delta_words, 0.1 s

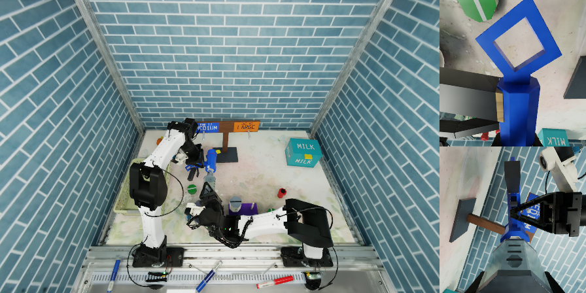R -41 697 357, -20 12 97, -36 -93 4, 50. L -79 713 488, 38 92 -4, 4 2 100, 23. Camera 883, 1 77 64, 100 -1 0

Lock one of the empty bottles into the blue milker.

R right 0 tipaway 0 close 42 L close 23
